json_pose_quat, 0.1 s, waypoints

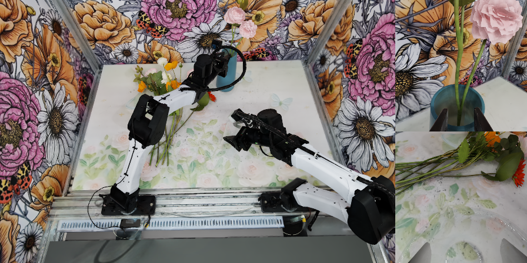R 240 -95 150, 48 69 -54, 81 -58 -2, 72. L 565 -92 229, 81 -58 -5, -58 -81 8, 28. Camera -160 22 888, 48 1 -88, -1 -100 -2
{"right": {"position": [0.240, -0.095, 0.150], "rotation": [0.226, -0.784, -0.397, -0.420], "gripper": 0.072}, "left": {"position": [0.565, -0.092, 0.229], "rotation": [0.235, 0.699, -0.195, 0.646], "gripper": 0.028}}

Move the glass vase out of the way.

{"right": {"position": [0.241, -0.094, 0.185], "rotation": [0.230, -0.771, -0.396, -0.443], "gripper": 0.050}, "left": {"position": [0.526, -0.061, 0.253], "rotation": [0.238, 0.687, -0.189, 0.661]}}
